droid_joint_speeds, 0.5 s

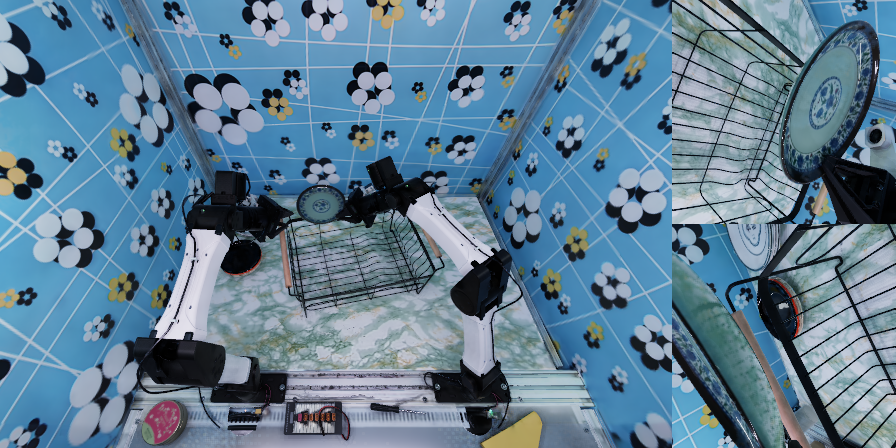R joints 32 117 123 -54 -32 70, 397 49 276, 19 76 -62, -34 -54 -77, 4. L joints -3 80 92 -59 31 -62, 345 195 323, 53 -55 -64, 46 -44 77, 36. Camera -134 56 882, 64 1 -77, 0 -100 -1

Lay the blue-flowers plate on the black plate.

[0.00, 0.01, 0.02, -0.02, -0.01, -0.01, 1.00, -0.08, -0.01, -0.17, 0.28, -0.07, -0.05, 0.61]
